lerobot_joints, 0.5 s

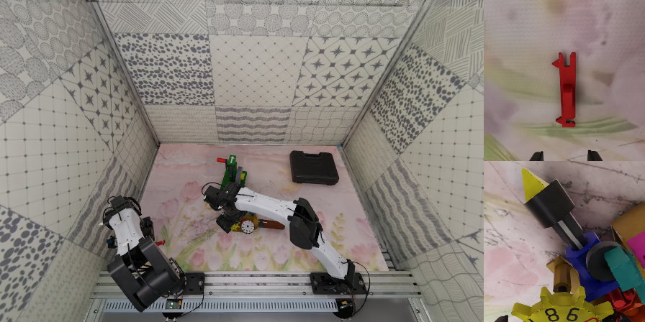R joints 63 135 123 -78 1 16, 210 102 74, 1 -2 -100, 73 -68 2, 65. L joints 42 71 47 -64 0 -69, 140 428 84, 1 0 -100, 94 35 1, 31. Camera -116 76 888, 64 -1 -77, 0 -100 2
{"right_j1.pos": 63.4, "right_j2.pos": 135.1, "right_j3.pos": 123.1, "right_j4.pos": -78.2, "right_j5.pos": 1.5, "right_j6.pos": 16.0, "right_grip.pos": 73, "left_j1.pos": 41.7, "left_j2.pos": 70.7, "left_j3.pos": 46.7, "left_j4.pos": -64.5, "left_j5.pos": 0.3, "left_j6.pos": -68.9, "left_grip.pos": 34}

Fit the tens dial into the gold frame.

{"right_j1.pos": 63.6, "right_j2.pos": 135.1, "right_j3.pos": 120.1, "right_j4.pos": -75.0, "right_j5.pos": 1.8, "right_j6.pos": 16.2, "right_grip.pos": 28, "left_j1.pos": 41.7, "left_j2.pos": 70.7, "left_j3.pos": 46.7, "left_j4.pos": -64.5, "left_j5.pos": 0.3, "left_j6.pos": -68.9, "left_grip.pos": 33}
